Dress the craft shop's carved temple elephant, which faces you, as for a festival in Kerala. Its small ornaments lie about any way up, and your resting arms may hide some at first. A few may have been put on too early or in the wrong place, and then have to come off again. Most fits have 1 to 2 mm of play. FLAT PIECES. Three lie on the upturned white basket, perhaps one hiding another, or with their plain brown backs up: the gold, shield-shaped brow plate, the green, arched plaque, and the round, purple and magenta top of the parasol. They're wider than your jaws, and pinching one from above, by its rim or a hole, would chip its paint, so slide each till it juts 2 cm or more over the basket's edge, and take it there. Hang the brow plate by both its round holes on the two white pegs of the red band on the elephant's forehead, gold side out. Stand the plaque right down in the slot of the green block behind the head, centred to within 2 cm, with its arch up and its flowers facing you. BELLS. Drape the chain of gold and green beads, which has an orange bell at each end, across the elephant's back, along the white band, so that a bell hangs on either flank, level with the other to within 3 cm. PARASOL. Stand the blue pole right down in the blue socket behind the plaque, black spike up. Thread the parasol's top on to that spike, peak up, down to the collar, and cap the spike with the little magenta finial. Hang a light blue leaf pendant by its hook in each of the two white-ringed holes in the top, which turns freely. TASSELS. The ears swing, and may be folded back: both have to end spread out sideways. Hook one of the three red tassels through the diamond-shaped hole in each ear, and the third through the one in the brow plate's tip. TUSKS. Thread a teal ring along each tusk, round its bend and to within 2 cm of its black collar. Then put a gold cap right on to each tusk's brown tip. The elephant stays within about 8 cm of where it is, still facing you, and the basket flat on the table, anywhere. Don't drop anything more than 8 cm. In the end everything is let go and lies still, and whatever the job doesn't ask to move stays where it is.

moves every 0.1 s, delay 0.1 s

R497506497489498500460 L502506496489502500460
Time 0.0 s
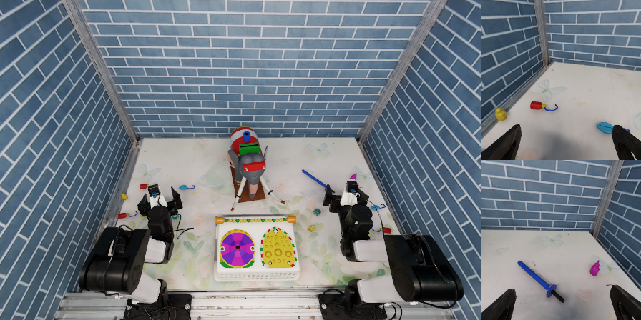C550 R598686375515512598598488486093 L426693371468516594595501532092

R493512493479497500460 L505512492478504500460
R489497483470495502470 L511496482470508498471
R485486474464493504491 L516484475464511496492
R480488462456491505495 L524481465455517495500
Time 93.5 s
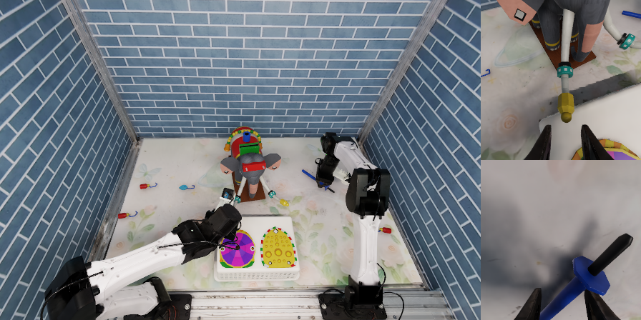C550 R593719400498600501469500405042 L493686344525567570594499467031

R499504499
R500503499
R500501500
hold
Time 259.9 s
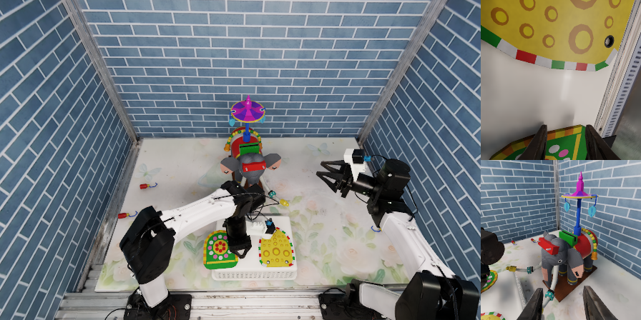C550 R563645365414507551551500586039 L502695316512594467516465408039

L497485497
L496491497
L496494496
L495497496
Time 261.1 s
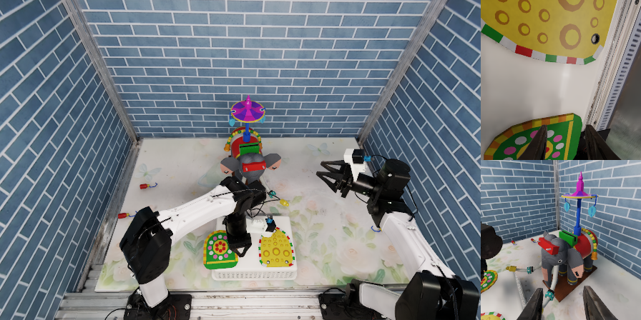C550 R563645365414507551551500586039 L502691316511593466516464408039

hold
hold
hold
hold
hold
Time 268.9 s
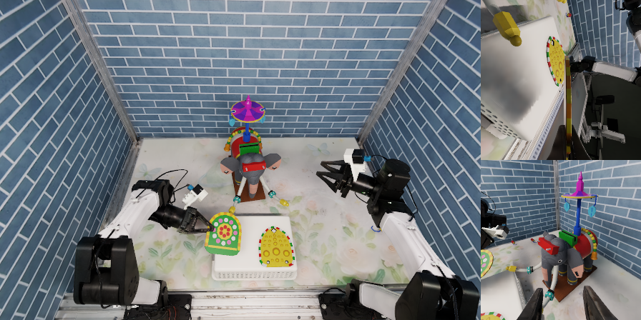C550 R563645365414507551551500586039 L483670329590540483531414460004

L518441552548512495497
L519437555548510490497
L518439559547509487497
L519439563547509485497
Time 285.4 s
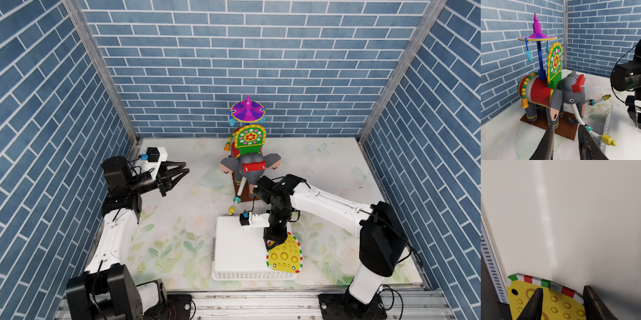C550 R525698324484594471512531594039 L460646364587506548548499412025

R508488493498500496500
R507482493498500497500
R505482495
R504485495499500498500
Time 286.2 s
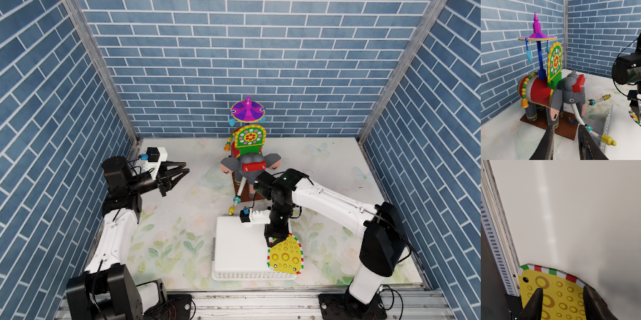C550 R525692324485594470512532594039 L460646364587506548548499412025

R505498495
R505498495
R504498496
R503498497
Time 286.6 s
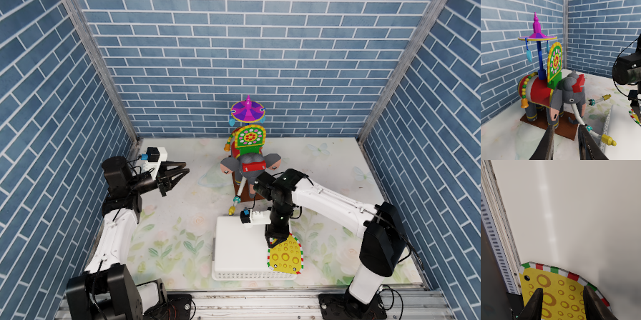C550 R525692324486594469512532594039 L460646364587506548548499412025

R502498498
R501498499
hold
hold
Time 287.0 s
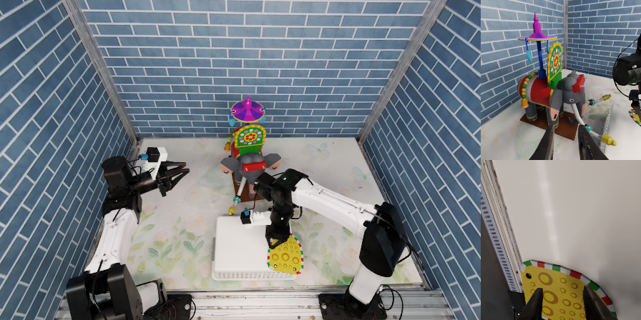C550 R526692323487594469513533594039 L460646364587506548548499412025

hold
hold
hold
hold
hold
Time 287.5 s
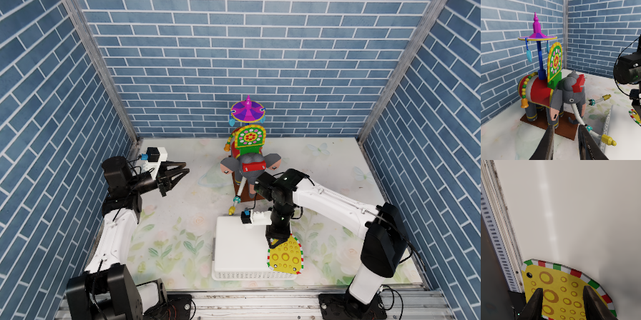C550 R526691323487594469512532594039 L460646364587506548548499412025

hold
R488500498505503504500
R477499497510507507500
R480501492508507507500
R488503491504507506500
R495505497501506503500
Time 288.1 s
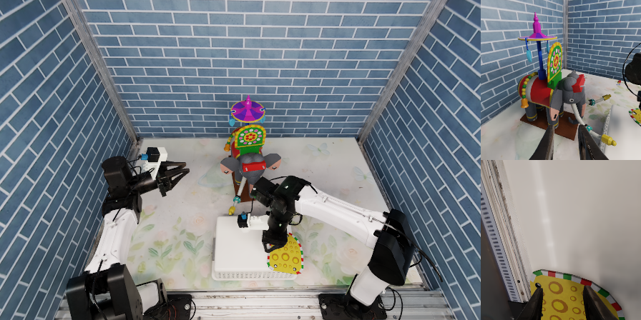C550 R522690319481595476514526595039 L460646364587506548548499412025

R496506500500504502500
R495504503
R496504502
R497504502
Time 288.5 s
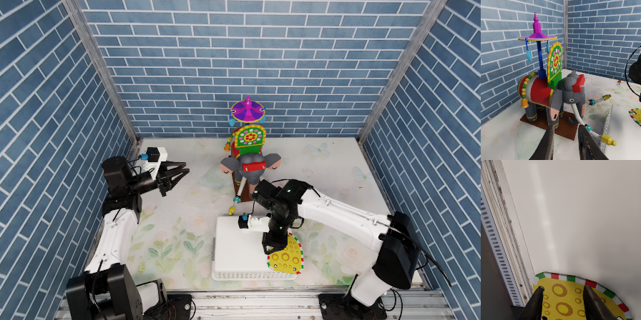C550 R522691319480595477517526595039 L460646364587506548548499412025

R497504501
R498503501
R498501501
hold
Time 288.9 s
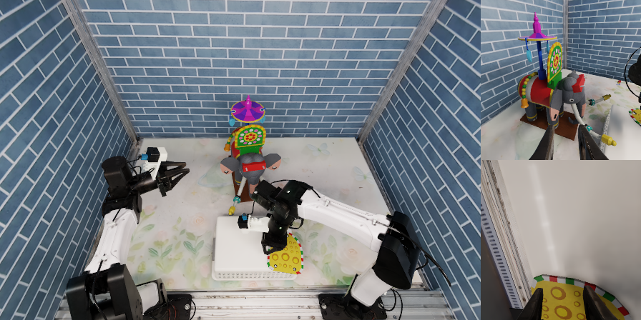C550 R521692319480595477517526595039 L460646364587506548548499412025

hold
hold
hold
hold
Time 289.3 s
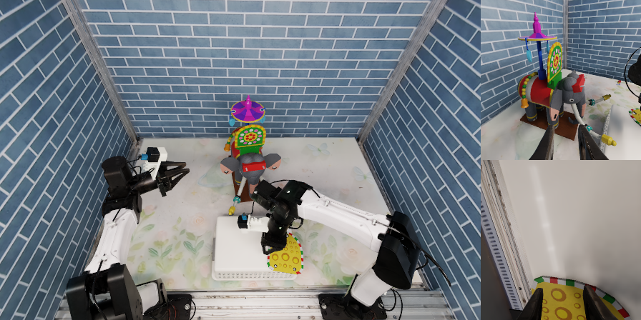C550 R521692319479595477517527595039 L460646364587506548548499412025

R500510503
R499519506
R500522506
R500520505499500499500
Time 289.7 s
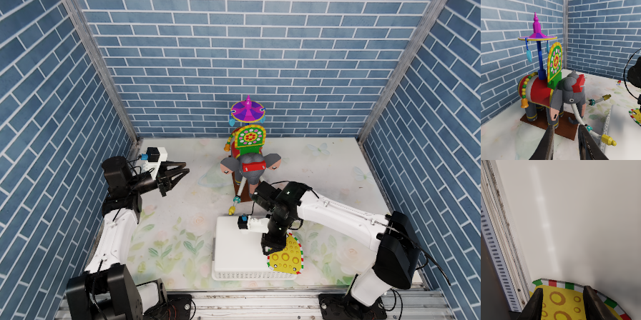C550 R521694319479595477518527595039 L460646364587506548548499412025

R500517503499499498500
R501515502
R501509500
R500503499500499500500
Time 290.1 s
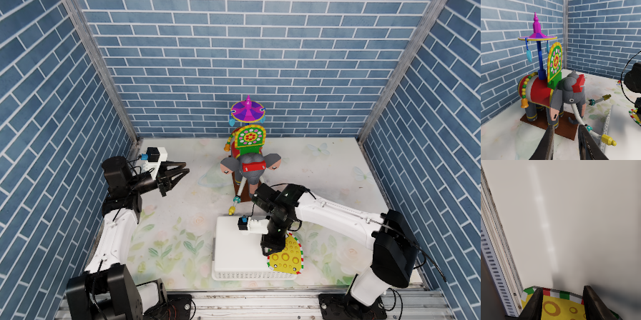C550 R521697319479595477518527595039 L460646364587506548548499412025

hold
hold
hold
hold
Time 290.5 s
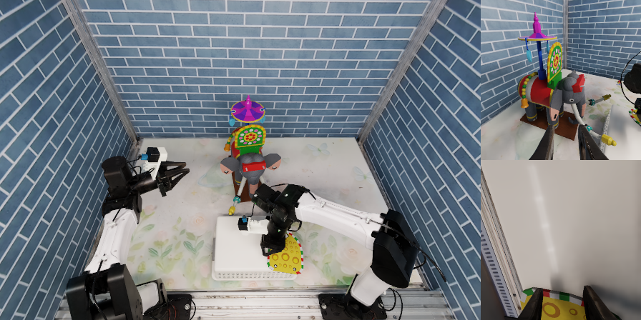C550 R521698319479595477518527595039 L460646364587506548548499412025

hold
R503505500499500498500
R505508500498501497500
R511508498496502495500
R517506495494502493500
R519506495494503492500
R521505495494503490500
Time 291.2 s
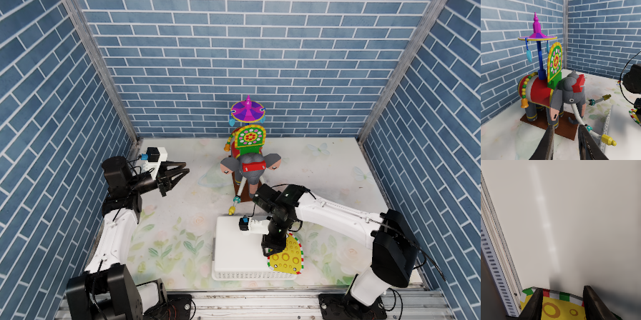C550 R523698320479594475520529594039 L460646364587506548548499412025

R518501496495502492500
R514497496497501493500
R511490496498500494500
R508483497499499495500
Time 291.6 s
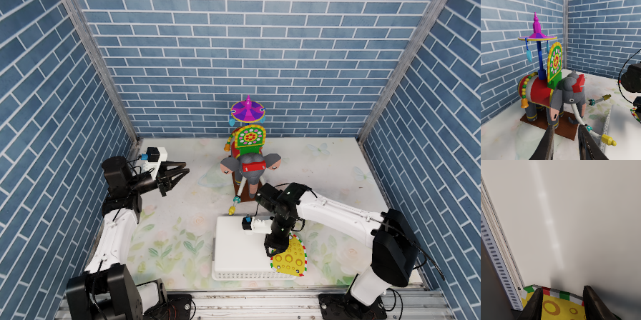C550 R525698318482594472522532592039 L460646364587506548548499412025

R504480500501499497500
R501481503502500499500
R502487503
R503491502
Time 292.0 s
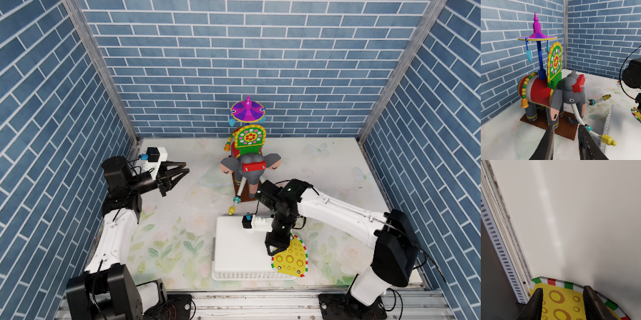C550 R525694318482594471522532592039 L460646364587506548548499412025

R503493502
R502493502
R502493503
R502493503
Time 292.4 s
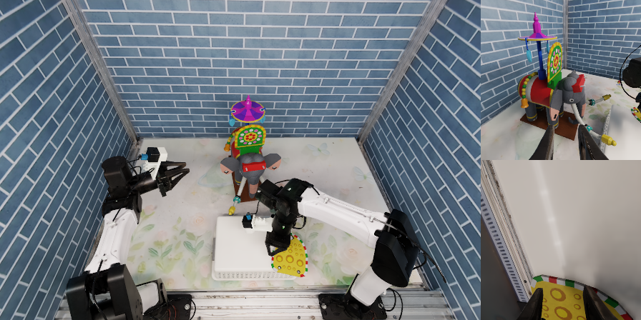C550 R525693318483594471522533592039 L460646364587506548548499412025

R502495503
R502497501
R502498501
hold
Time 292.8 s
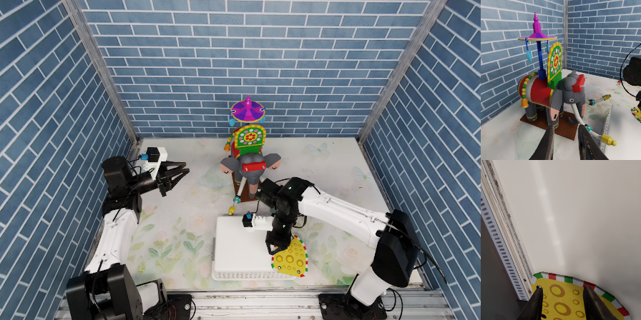C550 R526692319484595472523531592039 L460646364587506548548499412025

hold
hold
hold
hold
R511494495494501503538
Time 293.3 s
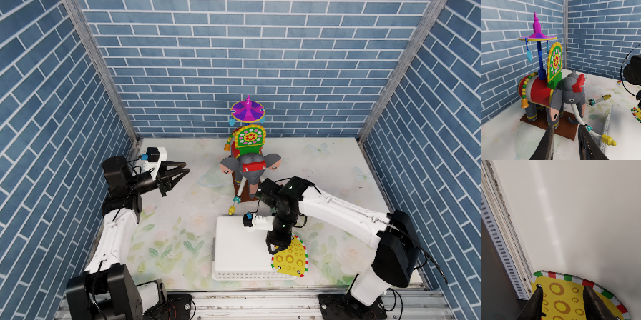C550 R526692319484595473523531592039 L460646364587506548548499412025

R522488490487503507538
R533478497480513515522
R538472502475520521500
R533478513470527525500
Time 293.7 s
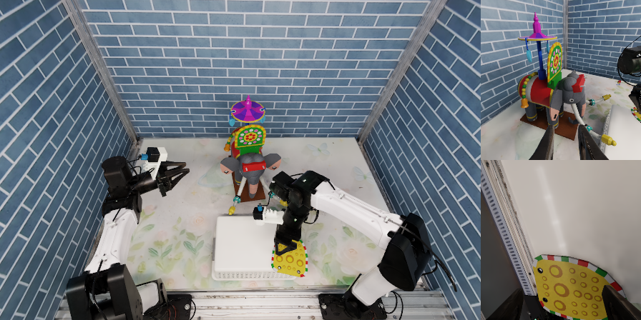C550 R536686323469589467531543585078 L460646364587506548548499412025

R525486520466530529500
R518498521465531532500
R513506522465531534500
R511512515467529534500
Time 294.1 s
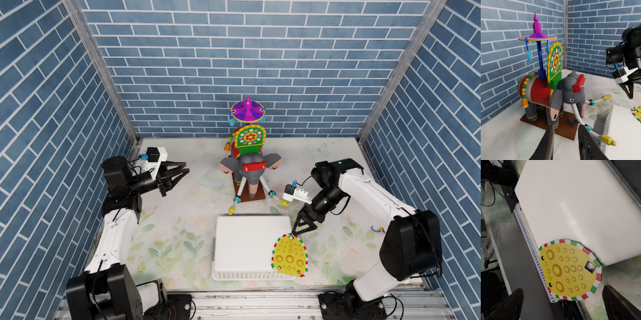C550 R547684333435566462542573554078 L460646364587506548548499412025

R510515512470529533500
R510517500475525528500
R510518491479522524500
R508513483484516518500
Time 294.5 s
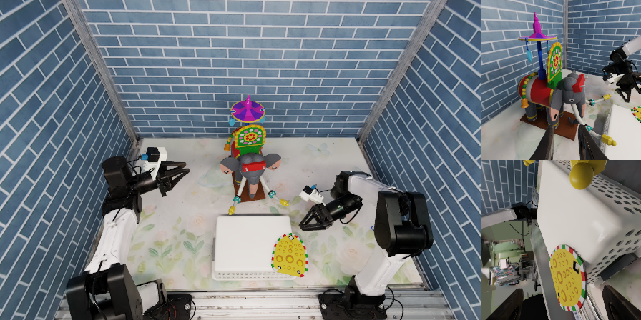C550 R553691334412536470531593522078 L460646364587506548548499412025

R507511480487512513500
R504507483489509509500
R503504485489507507500
R500502491491505505500
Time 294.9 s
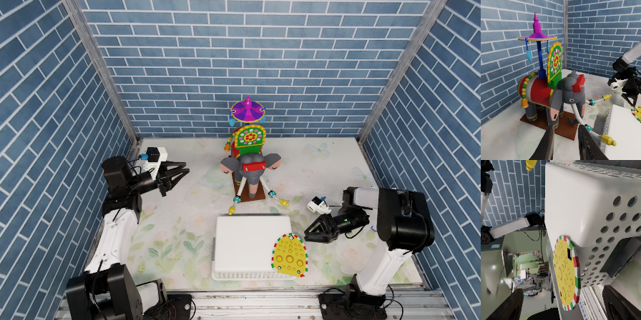C550 R556694329407527476524596512078 L460646364587506548548499412025

R499501494492504504500
R498500496493503504500
R498500496493503504500
R498500496493502503500
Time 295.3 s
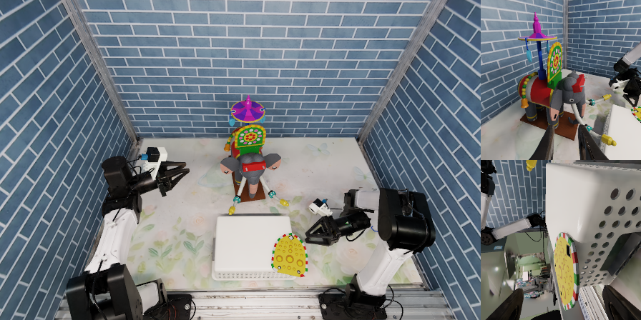C550 R556694328406526477524596512078 L460646364587506548548499412025

R498500496492502503500
R498499496493502503500
R499498497495502502500
R499498498497501501500
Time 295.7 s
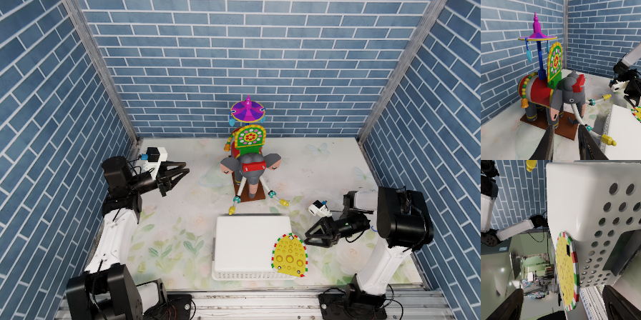C550 R556695327405522477521598506078 L460646364587506548548499412025

hold
hold
hold
hold
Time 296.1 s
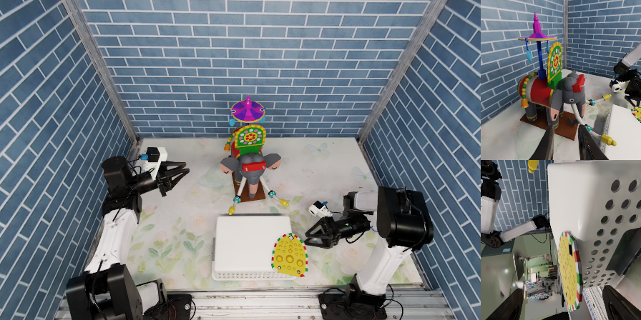C550 R556694327405521478521598504078 L460646364587506548548499412025

R492500500
R483499499500501499500
R479499498
R479499498
R483498499504501499500
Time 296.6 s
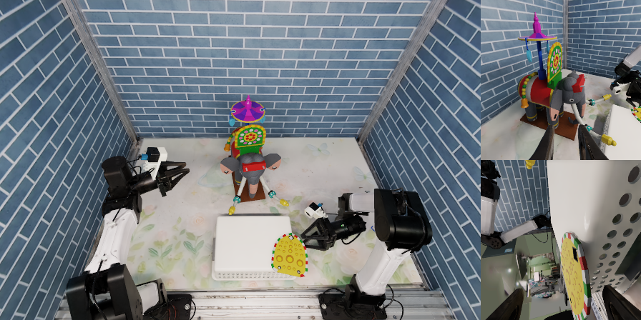C550 R551694325405521476521598501078 L460646364587506548548499412025

R486499498504500500500
R493501501504501500500
R498504505504502501500
R500503506504502501500
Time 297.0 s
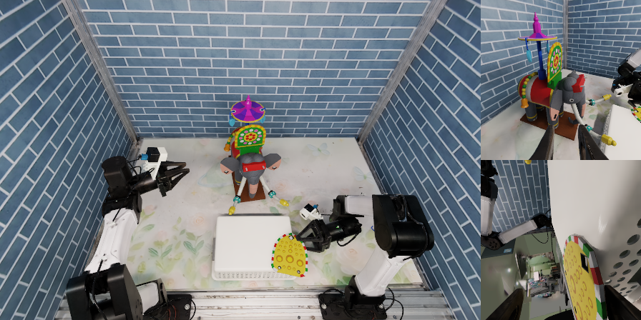C550 R548694324405521476521598501078 L460646364587506548548499412025

R500502505504501501500
R500502505504501500500
R500503504504501500500
R500503504504501500500
R500502504503501500500
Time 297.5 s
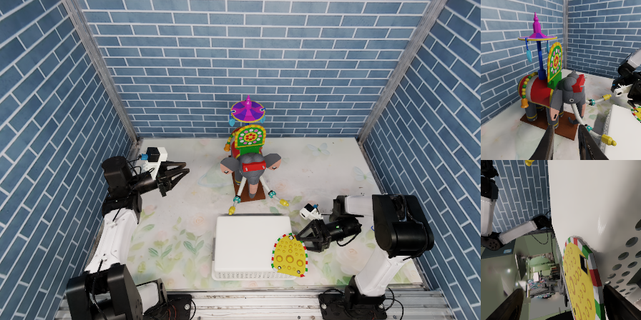C550 R548694324405521476521598502078 L460646364587506548548499412025

R500502503
R500501502
hold
hold
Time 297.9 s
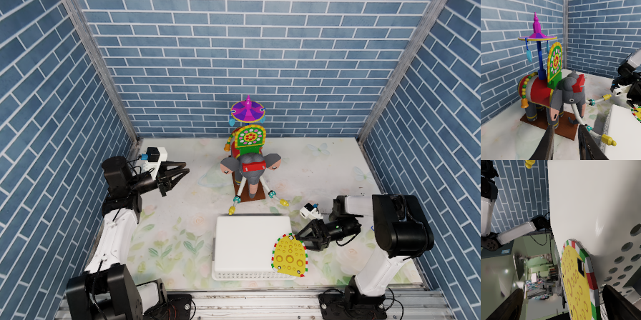C550 R548695325405522477521598504078 L460646364587506548548499412025

R500499500501500500460
R500499500501500500460
R500499500500500500460
R500499500500500500461
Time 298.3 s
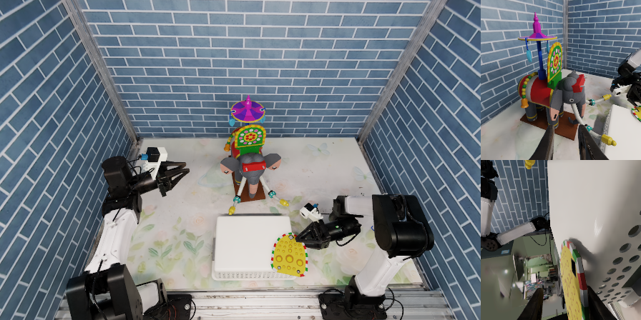C550 R548695325405522477521598504031 L460646364587506548548499412025

R500499500500500500469
R500499500500500500493
hold
hold
